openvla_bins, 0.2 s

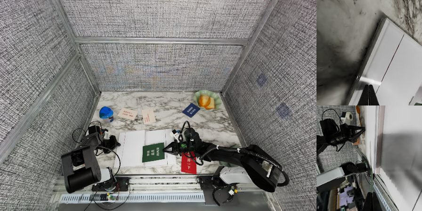R 39 263 770, -93 25 27, 37 59 72, 1. L -263 261 871, 46 28 84, 71 -68 -17, 1. Camera 868, 2 -64 -77

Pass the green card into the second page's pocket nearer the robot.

127 135 134 128 128 128 0 128 128 128 127 128 129 1
